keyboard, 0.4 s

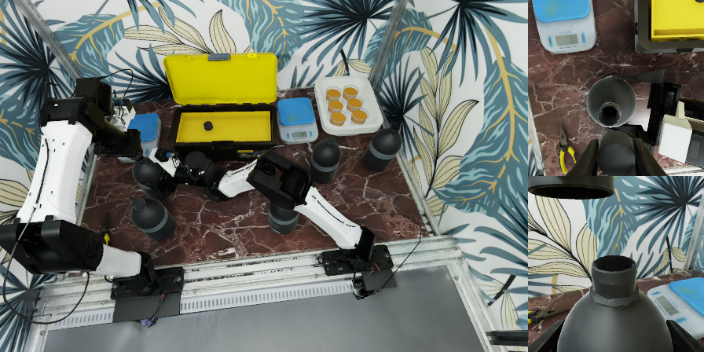R -368 720 457, -99 -2 17, 17 0 99, 85. L -369 607 442, 0 95 32, 100 0 -2, 30. Camera 852, -2 86 51, 100 2 0

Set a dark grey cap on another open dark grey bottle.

R> x5 L> a3 f1 s4 q1 x5
